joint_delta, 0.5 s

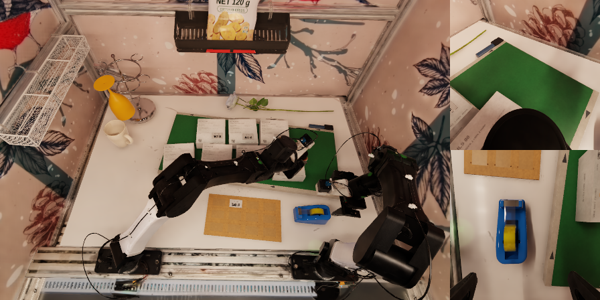R joints -27 76 55 -74 -20 -117, 188 -335 126, 5 35 -93, 100 -1 5, 93. L joints -59 132 100 2 0 0, 335 -247 126, 45 -73 -52, -85 -53 0, 42. Camera -128 10 886, 54 1 -84, 3 -100 1

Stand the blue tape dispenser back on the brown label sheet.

R500500499460499493501 L497503496501499499458
